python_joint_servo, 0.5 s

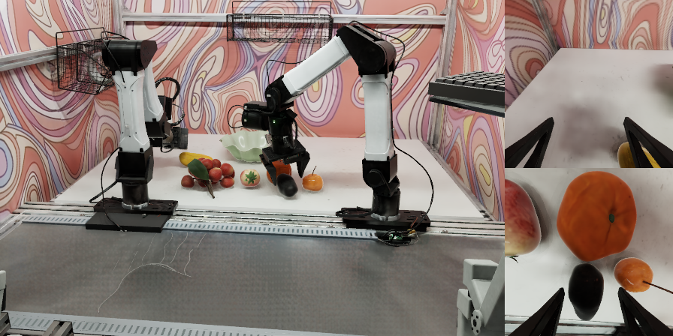R joints 66 97 60 -52 16 43, 157 -64 50, 24 -10 -96, 37 -91 19, 73. L joints 0 89 20 44 -10 -2, 376 329 76, 89 17 -42, 17 -98 -5, 95. Camera -1072 -108 503, 94 10 -33, 11 -99 0
right.servo_j([1.159, 1.692, 1.039, -0.915, 0.279, 0.746])
right.gripper.move(0.073)
left.servo_j([-0.008, 1.546, 0.340, 0.776, -0.174, -0.032])
left.gripper.move(0.095)

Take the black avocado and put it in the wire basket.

right.servo_j([1.127, 1.714, 0.981, -0.785, 0.277, 0.742])
